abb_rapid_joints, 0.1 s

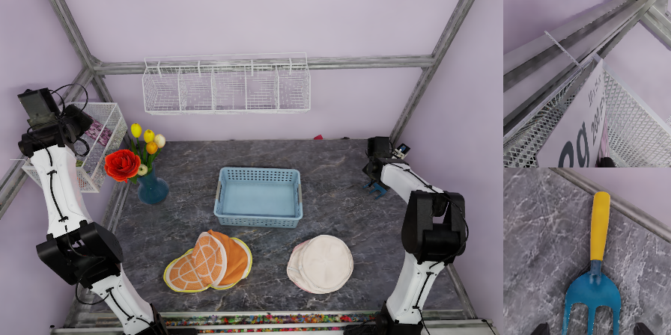R joints -5 114 84 -26 28 40, 486 -425 107, 44 -52 -73, -79 -61 -5, 51. L joints 27 110 125 -44 7 -28, 496 531 376, 83 27 -49, 51 -73 46, 15. Camera -101 49 892, 63 0 -78, -2 -100 -1
T_ROB_R: MoveAbsJ [-4.6,113.9,83.8,-26.4,27.9,40.1], vmax, fine, tool0;
T_ROB_R: g_MoveTo 51.4;
T_ROB_L: MoveAbsJ [26.9,109.7,125.1,-44.2,7.1,-27.8], vmax, fine, tool0;
T_ROB_L: g_MoveTo 14.7;

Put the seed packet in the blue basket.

T_ROB_R: MoveAbsJ [-4.3,117.8,87.3,-28.9,32.1,42.2], vmax, fine, tool0;
T_ROB_L: MoveAbsJ [27.0,108.9,126.8,-43.5,11.5,-24.9], vmax, fine, tool0;
T_ROB_L: g_MoveTo 3.3;
